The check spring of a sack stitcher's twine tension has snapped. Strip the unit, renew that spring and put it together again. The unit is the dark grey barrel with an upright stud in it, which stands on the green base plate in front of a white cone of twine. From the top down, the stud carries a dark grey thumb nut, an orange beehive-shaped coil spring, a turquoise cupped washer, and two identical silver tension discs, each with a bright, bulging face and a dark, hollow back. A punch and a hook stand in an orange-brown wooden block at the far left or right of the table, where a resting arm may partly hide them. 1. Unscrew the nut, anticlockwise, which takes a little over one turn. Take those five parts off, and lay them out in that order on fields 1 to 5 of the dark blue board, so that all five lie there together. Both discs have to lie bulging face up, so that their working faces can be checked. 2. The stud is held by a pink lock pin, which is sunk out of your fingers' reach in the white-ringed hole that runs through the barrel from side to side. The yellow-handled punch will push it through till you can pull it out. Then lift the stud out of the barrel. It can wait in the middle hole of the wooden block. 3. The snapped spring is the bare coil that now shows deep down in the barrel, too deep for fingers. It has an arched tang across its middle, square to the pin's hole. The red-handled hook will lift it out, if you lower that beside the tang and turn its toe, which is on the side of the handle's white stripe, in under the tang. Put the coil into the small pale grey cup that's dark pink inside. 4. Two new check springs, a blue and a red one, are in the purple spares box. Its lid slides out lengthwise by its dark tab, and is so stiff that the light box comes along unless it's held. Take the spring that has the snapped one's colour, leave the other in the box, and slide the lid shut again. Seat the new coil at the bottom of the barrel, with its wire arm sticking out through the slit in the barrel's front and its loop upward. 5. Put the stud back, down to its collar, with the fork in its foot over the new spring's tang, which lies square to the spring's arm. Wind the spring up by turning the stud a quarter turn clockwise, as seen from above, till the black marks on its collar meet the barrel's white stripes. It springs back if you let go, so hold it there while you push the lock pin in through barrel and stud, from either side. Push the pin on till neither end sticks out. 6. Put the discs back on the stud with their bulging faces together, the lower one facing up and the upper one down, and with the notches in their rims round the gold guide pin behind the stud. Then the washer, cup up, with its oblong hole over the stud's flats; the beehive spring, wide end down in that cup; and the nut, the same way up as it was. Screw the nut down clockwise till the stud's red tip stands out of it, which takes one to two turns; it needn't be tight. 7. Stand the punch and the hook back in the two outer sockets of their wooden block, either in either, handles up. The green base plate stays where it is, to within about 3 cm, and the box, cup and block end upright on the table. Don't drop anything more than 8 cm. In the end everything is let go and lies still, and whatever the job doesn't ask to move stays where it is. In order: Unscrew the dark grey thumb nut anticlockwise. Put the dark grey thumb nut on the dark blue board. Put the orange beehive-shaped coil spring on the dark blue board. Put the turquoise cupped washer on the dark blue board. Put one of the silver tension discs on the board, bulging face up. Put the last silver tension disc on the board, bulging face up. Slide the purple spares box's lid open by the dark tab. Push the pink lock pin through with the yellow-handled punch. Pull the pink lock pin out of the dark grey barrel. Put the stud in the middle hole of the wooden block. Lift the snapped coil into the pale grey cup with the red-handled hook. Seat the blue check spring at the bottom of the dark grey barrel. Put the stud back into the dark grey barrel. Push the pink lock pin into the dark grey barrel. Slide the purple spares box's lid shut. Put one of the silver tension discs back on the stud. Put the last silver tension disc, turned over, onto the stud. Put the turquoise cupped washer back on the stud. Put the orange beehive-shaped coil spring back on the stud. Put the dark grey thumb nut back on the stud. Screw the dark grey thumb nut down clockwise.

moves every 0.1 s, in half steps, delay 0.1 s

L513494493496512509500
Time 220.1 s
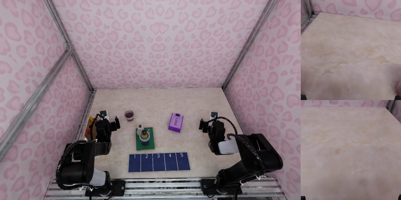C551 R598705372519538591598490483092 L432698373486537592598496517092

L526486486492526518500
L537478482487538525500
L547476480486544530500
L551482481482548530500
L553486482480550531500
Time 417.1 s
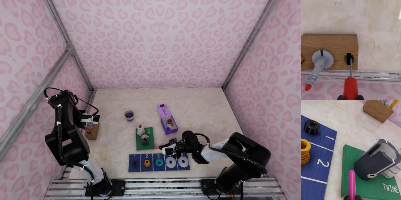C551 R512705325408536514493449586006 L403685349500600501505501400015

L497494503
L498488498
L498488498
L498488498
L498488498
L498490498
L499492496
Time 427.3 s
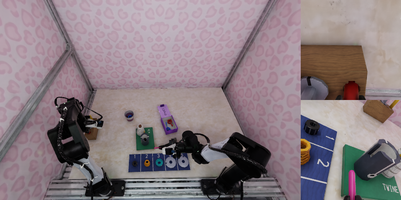C551 R512705325408536514493449586006 L403701350500600501505501400025

L498496498
L497496497
L497496497
L498472492
L502448489496498501500
L513426495498502500500
L528416496498506500500
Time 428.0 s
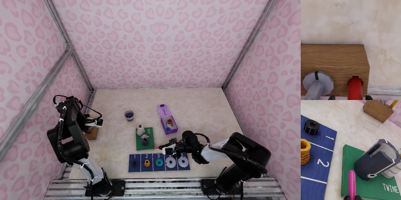C551 R512705325408536514493449586006 L402695352500600503505503400032

L547420492498512500500
L563422490496514499500
L579450489496518499500
L587474494498518498500
L591494495498520498500
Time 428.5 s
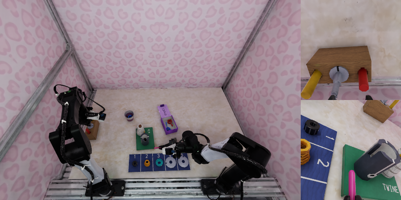C551 R512705325408536514493449586006 L414683354500600505492505400032

L564502492498512498500
L560508495498510498500
L567510498500512498500
L580510503502516498500
L564504504504512499500
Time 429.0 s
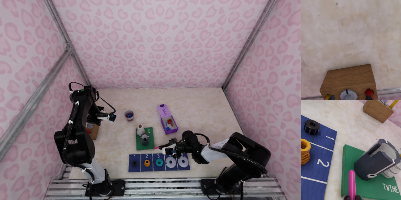C551 R512705325408536514493449586006 L427684355501600503480503402032

L561504507506512499496
L568506510506514499500
L580508511506518499500
L563506509504512499500
L561510509504510499500
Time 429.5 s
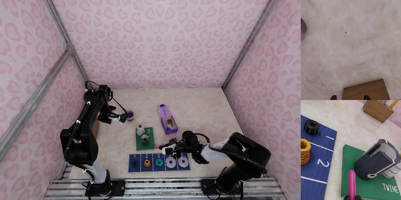C551 R512705325408536514493449586006 L444684357502600506464506407029

L564512511504512499500
L579514516504516499500
L562516511502514500500
L561518515500512500495
L564516521502512500495
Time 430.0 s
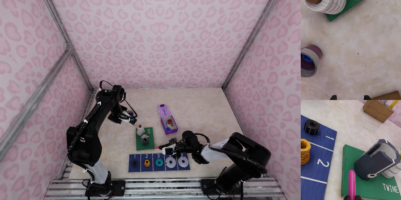C551 R512705325408536514493449586006 L456685358503600507454508411028

L579514526504516499500
L564510521504514499500
L562510521504512499500
L566510522506514499500
L581512525506518499500
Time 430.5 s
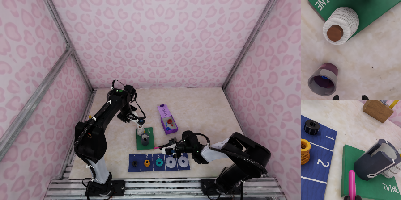C551 R512705325408536514493449586006 L469687361504600508444509417024

L565512519504514499500
L563514519504514499500
L566516521504514501500
L581516525504518501500
L565516519504514501500
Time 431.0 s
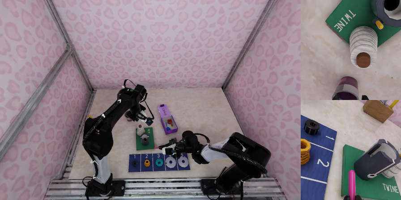C551 R512705325408536514493449586006 L485688364507599510433512426024

L563522517504514501500
L561526517504516501500
L575530527504520501500
L558530520504516501500
L563530517504516501500
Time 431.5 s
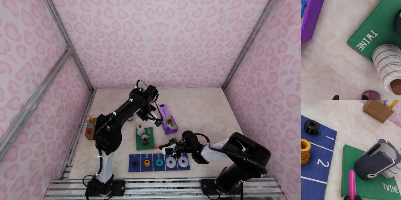C551 R512705325408536514493449586006 L499692367509599511425514435024

L565528519504518501500
L581530523506522501500
L561530515503518503500
L560534512503518503500
L559530516505518503500
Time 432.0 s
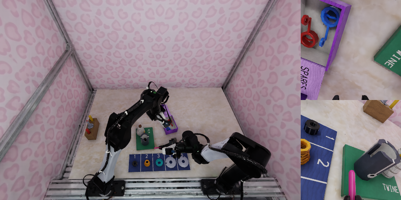C551 R512705325408536514493449586006 L511696369511599512419516444024

L563530517505518503500
L556532512503518505500
L546532506499516506500
L533528503499512506500
L523526503499510506500
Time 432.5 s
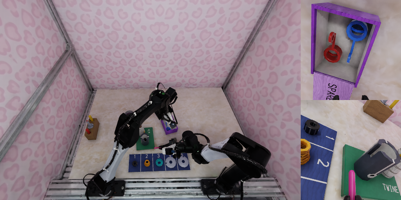C551 R512705325408536514493449586006 L524699373514598514413519454024

L516526501499508506500
L516524501499508506500
L515524501499506506500
L515524501499506506500
L515524501499506506500
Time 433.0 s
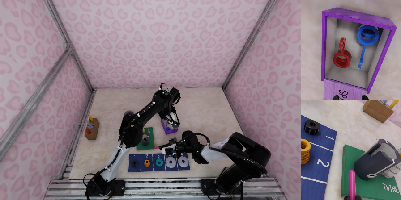C551 R512705325408536514493449586006 L528700373514598514411519458024

L513524501499506506500
L506524499497504507500
L502522498497502507500
L497522497497502507500
L498520498499500506500
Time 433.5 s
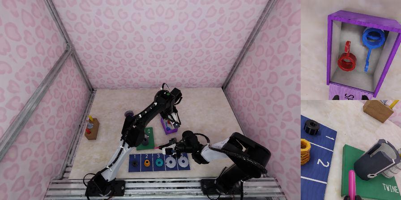C551 R512705325408536514493449586006 L530701373514598514410519460024

L498520498
L498520498
L498520498
L498518498
L498514498
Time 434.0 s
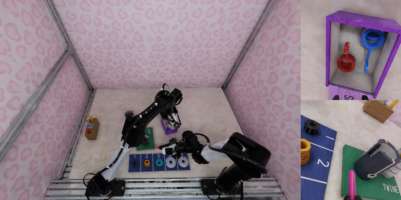C551 R512705325408536514493449586006 L530702373513598514410517460024

L498508500
hold
hold
hold
L494518499495504503500
L485534499491508508500
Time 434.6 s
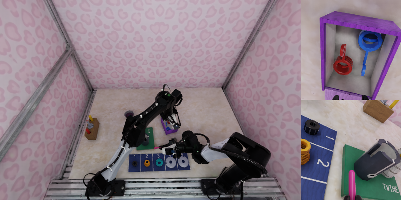C551 R512705325408536514493449586006 L529703373511598513410516460024

L485546499490508508500
L489542498490506508500
L494528499491504506500
L497516503495502503500
L497508503
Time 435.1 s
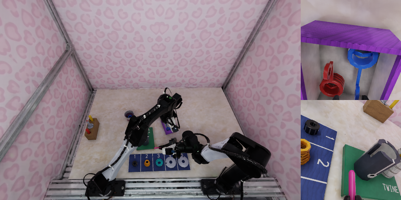C551 R512705325408536514493449586006 L529713372506600507408508463024

L496504501
L497504503
L497508503498500498500
L499506504
L499506504
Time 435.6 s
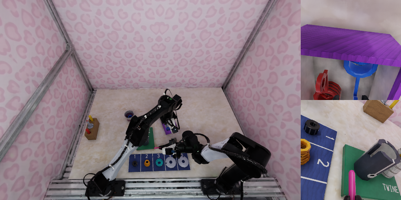C551 R512705325408536514493449586006 L528716372504600506407506463024

L497506503
L499498504
L499488506
L499484506
L499484504
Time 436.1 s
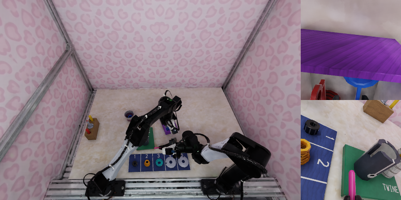C551 R512705325408536514493449586006 L528719372504600505407505463024

L499484506
L499484504
L499484504
L501484504
L501484504
L500484502
L502486502
